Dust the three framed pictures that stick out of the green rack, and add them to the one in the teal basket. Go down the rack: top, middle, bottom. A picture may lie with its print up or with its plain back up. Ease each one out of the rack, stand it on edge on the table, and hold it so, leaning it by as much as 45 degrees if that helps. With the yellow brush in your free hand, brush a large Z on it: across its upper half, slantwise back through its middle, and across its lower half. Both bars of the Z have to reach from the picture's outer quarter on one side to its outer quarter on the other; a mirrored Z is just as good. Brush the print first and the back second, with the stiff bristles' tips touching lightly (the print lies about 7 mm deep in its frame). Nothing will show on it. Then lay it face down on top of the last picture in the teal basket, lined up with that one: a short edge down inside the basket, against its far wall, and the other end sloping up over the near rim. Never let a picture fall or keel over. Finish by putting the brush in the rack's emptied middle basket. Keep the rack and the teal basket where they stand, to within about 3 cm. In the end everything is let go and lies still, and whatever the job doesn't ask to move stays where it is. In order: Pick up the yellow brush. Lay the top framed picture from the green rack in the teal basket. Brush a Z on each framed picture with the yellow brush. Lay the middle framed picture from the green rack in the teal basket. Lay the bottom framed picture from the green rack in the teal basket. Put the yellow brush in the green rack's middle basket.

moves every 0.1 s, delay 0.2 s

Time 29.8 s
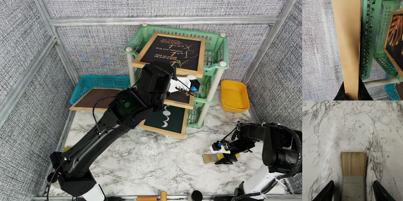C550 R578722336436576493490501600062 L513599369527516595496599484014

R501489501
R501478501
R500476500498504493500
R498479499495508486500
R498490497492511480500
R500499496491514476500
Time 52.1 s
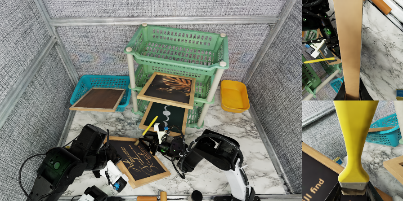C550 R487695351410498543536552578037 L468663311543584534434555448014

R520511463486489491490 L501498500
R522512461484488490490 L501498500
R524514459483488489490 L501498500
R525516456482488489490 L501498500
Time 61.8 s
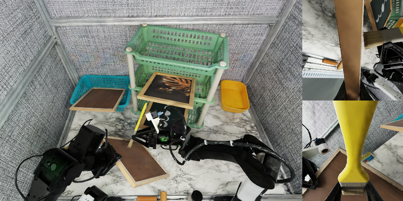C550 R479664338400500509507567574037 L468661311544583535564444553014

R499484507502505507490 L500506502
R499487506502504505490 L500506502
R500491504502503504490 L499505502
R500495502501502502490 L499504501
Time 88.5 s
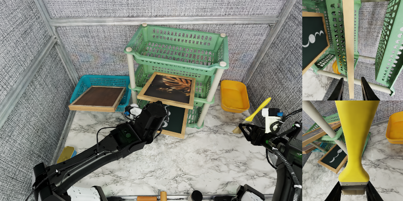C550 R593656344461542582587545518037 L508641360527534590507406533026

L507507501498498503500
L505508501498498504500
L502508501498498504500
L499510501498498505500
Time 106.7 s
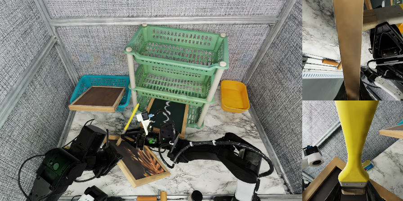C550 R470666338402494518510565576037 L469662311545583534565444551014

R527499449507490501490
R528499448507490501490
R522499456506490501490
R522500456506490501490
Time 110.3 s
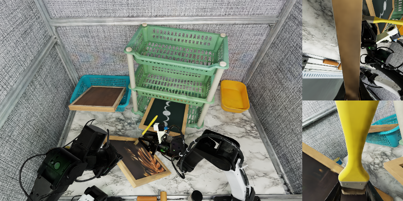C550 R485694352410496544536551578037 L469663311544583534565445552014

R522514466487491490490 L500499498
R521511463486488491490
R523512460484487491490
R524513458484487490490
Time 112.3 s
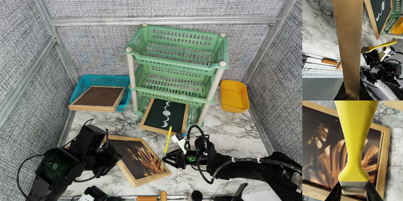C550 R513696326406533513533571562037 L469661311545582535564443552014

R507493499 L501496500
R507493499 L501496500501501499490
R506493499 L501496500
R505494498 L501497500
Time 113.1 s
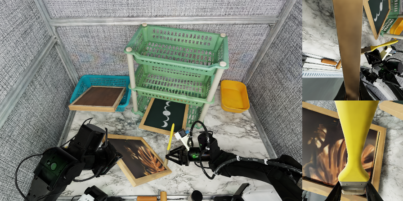C550 R516694328407534511533571562037 L469659311545582535564443552014

R502496496
R501497497
R501499498
hold
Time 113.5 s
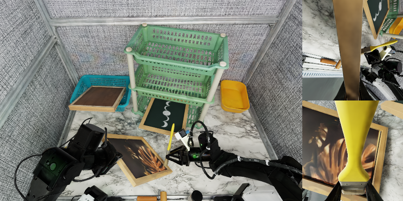C550 R516693327406533511532571563037 L469659311546581535563442551014

hold
hold
hold
R508492501500499500490
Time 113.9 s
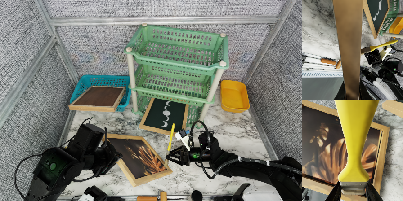C550 R516693327406533510531571563037 L469659311546581535564442551014

R515484501500497499490
R523474501500495500490 L503493499
R526469498500493500490 L507486497502500501490
R518483493498493499490 L506487498
R520485488496492498490 L508483497501498500490
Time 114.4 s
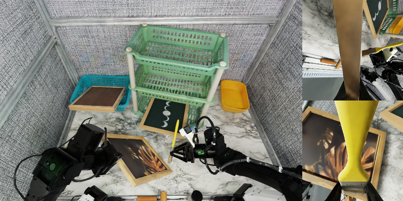C550 R523684330405530511530570565037 L470657311547581536564441549014

R525483486494491498490 L508482499501494499490
R531471486495492499490 L513471498507500501490
R532465483497492501490 L516463497513505501490
R529468476495492502490 L511463501519505500490
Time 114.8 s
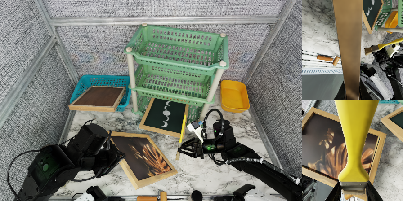C550 R531675331405530508528569567037 L475650307551579535566438543014

R528472473493492503490 L506465506522504500490
R525472471492493504490 L499479511529513509490
R523469470493494505490 L496487515537524518490
R514480474493495505490 L496494515531520518490
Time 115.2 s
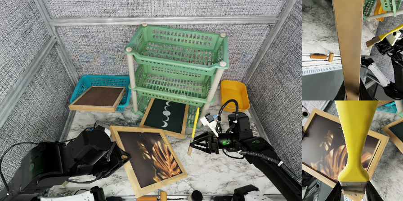C550 R542661328404528507525568569037 L479639304558571539573433515014

R510481474492495506490 L497496513534527522490
R510480475492496506490 L498496512538535526490
R511473478493498507490 L498497510544543531490
R509472479494499508490 L499497509547547533490
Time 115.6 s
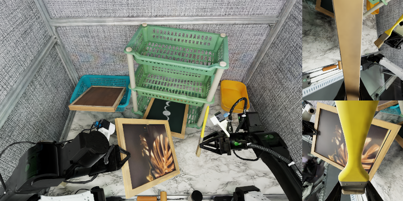C550 R546655323403526505522569569037 L479639305557571542582446479014

R504483480493498507490 L499497509548549534490
R500491485492498506490 L499497510548549535490
R499495490492498505490 L500497510549550536490
R498496494493499504490 L500497509549550536490
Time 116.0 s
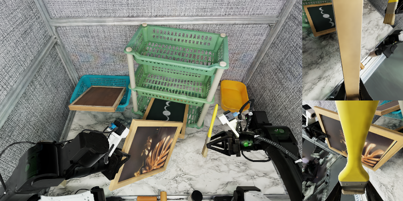C550 R549649319403522505520569570037 L478639305557571542567490426014

R494497501494498503490 L499497509549551535490
R489498508495496502490 L499497509549550536490
R482500515498495500490 L500497508548551536490
R477502520499495499490 L500497508548551535490
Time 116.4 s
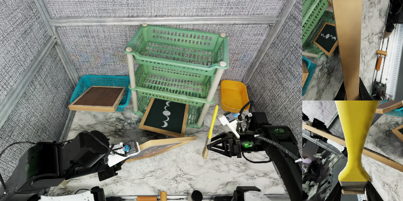C550 R548649319402521503518571568037 L478639305557570542516541410014

R470505526500497499490 L501505504534544529490
R466509531500499498490 L502513499520536523490
R461509533501501498490 L497523503511528520490
R459505535503503499490 L493532506508524520490
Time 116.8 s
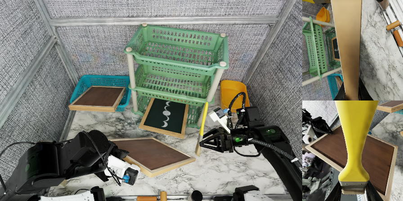C550 R539649322402521494511570571037 L478639306556572542464566435014

R467505531503505500490 L493530505505519516490
R466504529503507501490 L490528504504515513490
R463504527503508502490 L489526505502511510490
R461505524503507503490 L487526507501507508490
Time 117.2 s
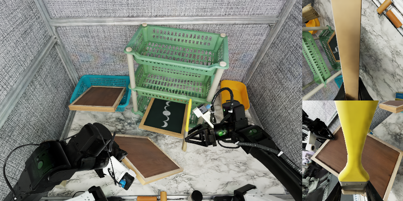C550 R528651329403522493510569572037 L474648309549579537443561445014

R459506525503508504490 L488522507501505507490
R457505525503510506490 L491519505500505505490
R454503523504510507490 L493517504499504504490
R453503522504511509490 L497517502499504502490
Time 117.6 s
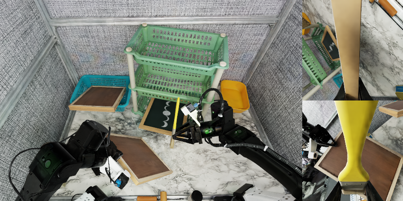C550 R516653332402520494509568573037 L469654312543582538437557447014

R453501522504512511490 L501517499499504501490
R454501521504512512490 L504517498498504500490
R466498518504511510490 L504512499498502499490
R467496516504512511490 L505510500
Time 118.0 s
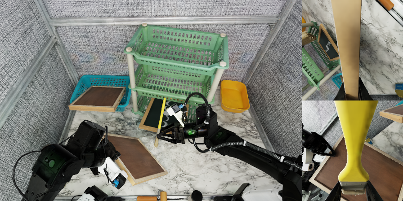C550 R501657335401515497508568573037 L467658312541583537435555448014

R468495515504512512490 L504508500
R466497513503511512490 L504510500
R471498513502510511490 L504509500
R477493513502510511490 L504508500
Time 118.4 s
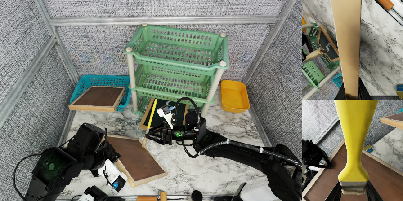C550 R490660336400508502507567574037 L467660312542583538434556449014

R481488512503510511490 L504507500
R483486511503509511490 L504507499
R484486510503508510490 L504507499
R486488510502507509490 L504507499
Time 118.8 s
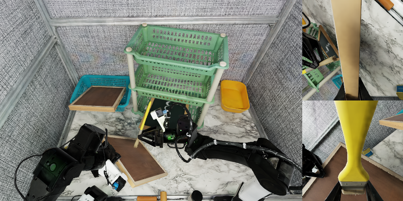C550 R484662337400504507508567574037 L467660312542583538435556449014

R487489509502507509490 L504507500
R488490508502506508490 L503508499
R488491507502506508490 L503508499497500499490
R490491507501506507490 L502507499
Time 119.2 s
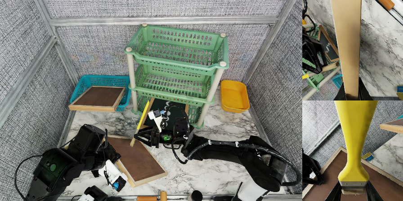C550 R481662338400500509507567574037 L467661312542582538435557449014

R493490507501506506490 L502507498
R496490506501505506490 L502506498
R497490507501505505490 L501506498
R497491506501504505490 L500505498
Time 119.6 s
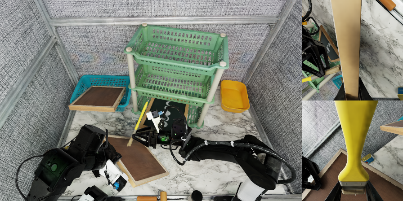C550 R479662338401498510507566575037 L468661312543582538436557449014

R497492506500504505490 L500504497
R497493505500504504490 L499504498
R498496503500503503490 L498503498
R499497502 L498503498
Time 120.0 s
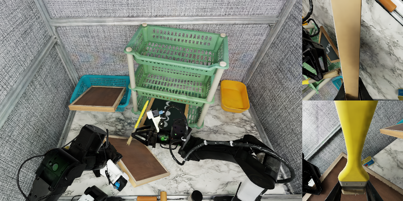C550 R479660339401495513506566575037 L468662312544582537436557449014

L499503498
L499503498
L499503498
R500502499 L499503498
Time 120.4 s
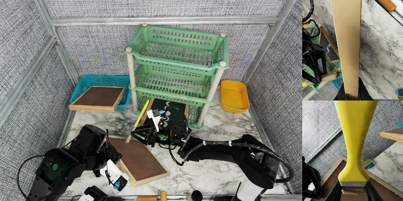C550 R478659340401493515506566575037 L468662312544582537436557449014

R500502499 L499503498
R500502499 L499503498
R500502499 L498503498
R500502499 L498503498
R500502499 L498503498
R500502499 L499503498
R500502499 L499503498
R500502499 L499503498
R500502499 L499503498
R500502499 L499503498
L499503498
R500502500 L499503498
L499503498
R487507504500500498490 L499502499
R473512509499501497490 L499502499
R466513512499501497490 L499502499
R473511506499502498490 L499502499
R483508501500503499490 L499502499
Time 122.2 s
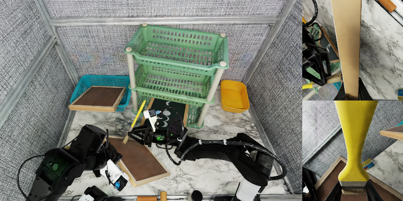C550 R471663341401495513507567574037 L468662312544582537436557449014

R495503494502502500490 L499502499
R500502489
R510503476504498501490
R519504465506496501490
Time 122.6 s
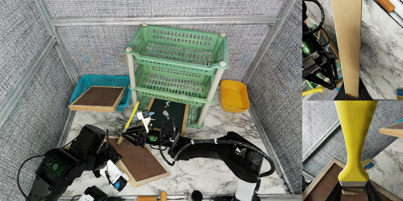C550 R468664341401496516509567574037 L468662312543582537436557448014

R525503456507493500490
R526499451508491500490
R526497449508489501490
R526497448508488501490
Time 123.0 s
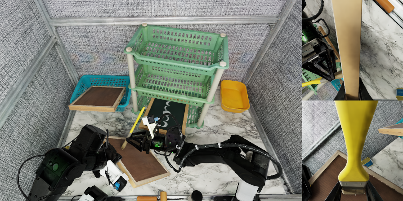C550 R476666334402494517509564577037 L468662312543583536436556448014

R520498456507489501490
R520498455507489501490
R522499453507489501490
R527500448508489501490
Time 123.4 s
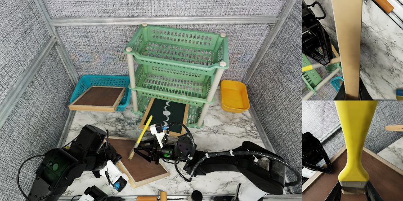C550 R483665323401491511504559581037 L467662312543583536436556448014

R520500458506490500490
R518501461506489500490 L501500502
R518503462506490499490 L501499502
R515507471505492499490 L501499502
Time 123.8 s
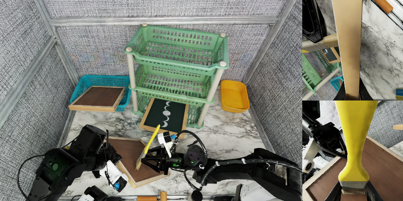C550 R490664313401489506499554584037 L467662311543583536436556448014

R509509483503494498490 L501499502
R502517505501499497490 L501499502
R500525519500503497490 L501499502
R499525517499503496490 L501499502
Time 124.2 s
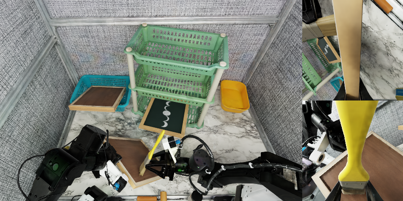C550 R493664309401487503496551586037 L467662311543583536435556448014

R498529524498505495490 L501499502
R498529528498507496490 L501499502
R498526525499506496490 L501499502
R497528529498508495490 L502499502
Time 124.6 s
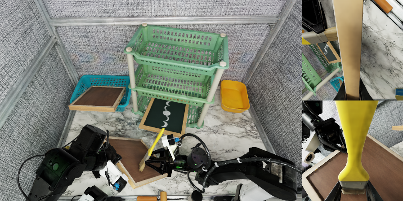C550 R492669316401487508500551586037 L467663311542583536435555448015

R497527532498509495490 L502498502
R496522528499508496490 L502498502
R496526531499509495490 L502498503
R496527534499510495490 L502498503
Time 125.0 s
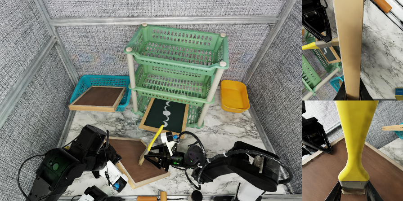C550 R491677326402490517509553585037 L467663311542584535435555448015

R497522529499509496490 L503498503
R496525531498510495490 L503498503
R497527534499511495490 L503498503
R497522530499510496490 L503497503
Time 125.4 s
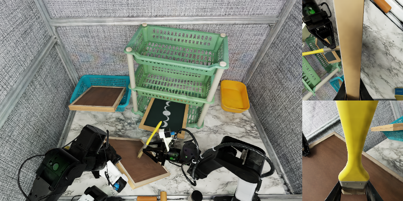C550 R489683335404492525517553583037 L467663311542584535435555447015

R497526532499510495490 L503497503
R497528535498511495490 L503497503
R495528539499512495490 L503497503
R495531538498512494490 L503497503
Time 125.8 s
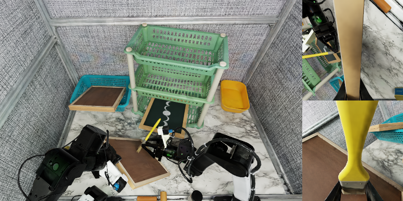C550 R488688343406493533525553581037 L467663311542584535435555447015

R497526528498510494490 L503497503
R498521520498508494490 L503497503
R504516507497504494490 L503497503
R508513497496500494490 L503497503
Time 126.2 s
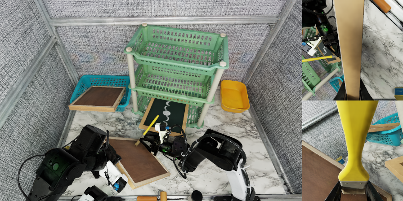C550 R486694352409496542534553578037 L467663311541584535435554447015

R516513483492496492490 L503497503
R524514470488492489490 L503497503
R521510469489490490490 L503497503
R520508465487488491490 L503497503
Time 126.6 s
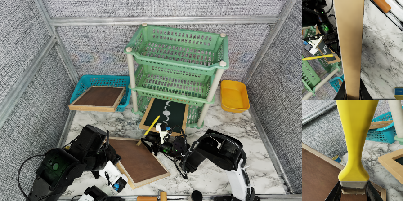C550 R491696348409505542537554575037 L467663311541584535435554447015

R521509463486487491490 L503497503
R523511461485487491490 L503497503
R523511458484486490490 L503497503
R525513456483486490490 L503497503
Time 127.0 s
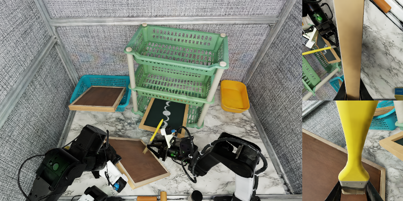C550 R497696341407513534535559573037 L467663311542584535435555447015

R523515458483487490490 L503497503
R523517458483487489490 L503497503
R523518459482487489490 L503497503
R521519463483488490490 L503497503
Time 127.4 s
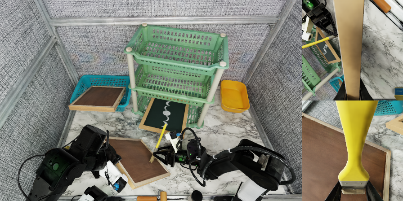C550 R503696331405522524532564569037 L467663311542584535435555447015

R518519468485490491490 L503497503
R519513482488492492490 L503497503
R522507490490493493490 L503497503
R519505492492494495490 L503497503
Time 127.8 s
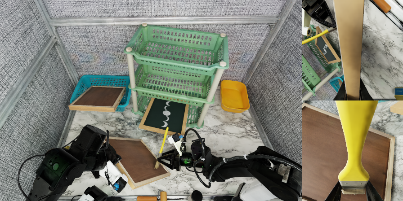C550 R508696325405529515531569565037 L467663311542584535435555447015

R517500498496496497490 L503494503502500497490
R514496500498496498490 L504492504503500497490
R513492503499497499490 L504490504503500497490
R510489503 L504489504503500496490
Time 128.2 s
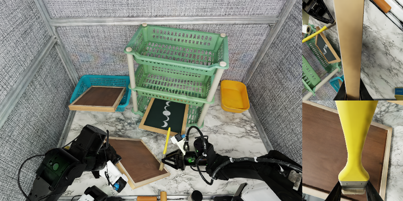C550 R513697325406533511533572562037 L467663311542584535435555448015

R507488502501497501490 L504487504503500496490
R507488502501497501490 L504487503504500496490
R507488503 L504486503504500496490
R506486504502498502490 L503485502504500495490
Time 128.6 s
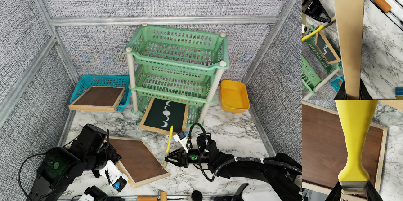C550 R516696327407534510533572561037 L467663312542584535434554448015

R505487503502498502490 L503484503505499495490
R503489501502498502490 L503484502505500495490
R502490500501498501490 L503484502505500495490
R501490500 L503484502505500495490
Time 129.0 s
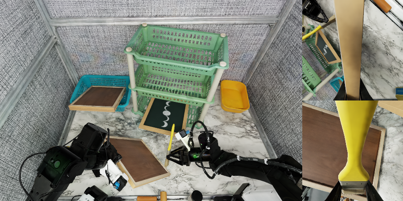C550 R517695328407534510533572561037 L467662312541584535434554448015

R501490500502498502490 L503485501505500495490
R501490501502498502490 L503485501505500495490
R501490500502499502490 L503485501505500495490
R500491500502499502490 L503485501505500495490
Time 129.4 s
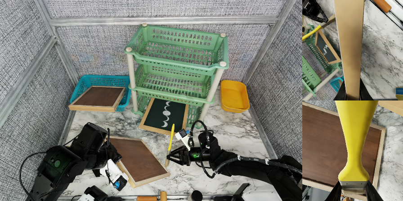C550 R518695328407535509533572561037 L467662312541584534434554448015

R500494500 L502487502505499495490
R500498500 L502489503505499496490
L502490504505499496490
L503491506505499497490
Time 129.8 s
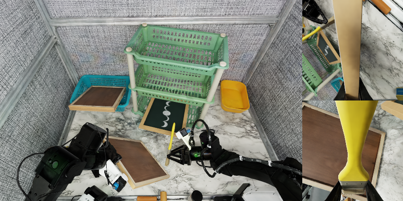C550 R518693328406533509531572563037 L467661311543584534434555448014

L503492507505499497490
L503493507504499497490
L503494507504499498490
L503495506503499498490
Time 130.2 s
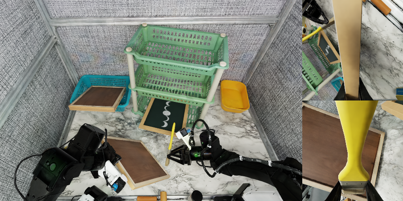C550 R518693328406533509531572563037 L467660311544583535435556449014

L503496505
L501498503
hold
hold
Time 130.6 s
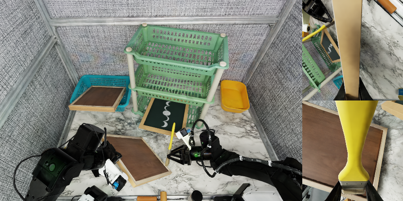C550 R518693328406533509531572563037 L468659312545581538437559449014

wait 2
R512495507501504499490
R525490513502508498490
R524489512502507498490
R527489509502507497490 L502493495499500498490
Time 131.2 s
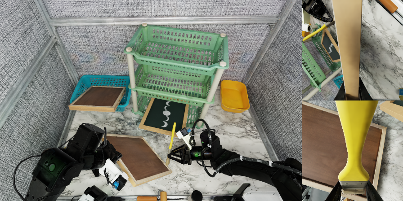C550 R521691330407533513534571562037 L468659312545581538437559450014

R530493508500508495490 L504486489498500496490
R535492510500509494490 L505481485497500495490
R537488510501510494490 L506479485496499494490
R537489507500510494490 L504479487495498493490
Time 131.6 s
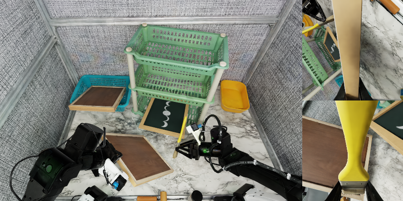C550 R531686336410534526542567561037 L470654311549578539439563452014

R539491505499510494490 L504478490496497493490
R529497501498507495490 L503485492496497495490
R528496500498507495490 L503483498499496495490
R530494500498508495490 L501480505501494496490
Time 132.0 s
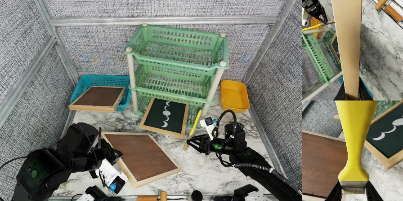C550 R543679341416536540554563557037 L472645308556573539445568451014

R537488502500510496490 L499475511503492496490
R528489501500507497490 L499479512504493497490
R527491498499507496490 L496483514505493498490
R528492497498508496490 L492485518506491500490
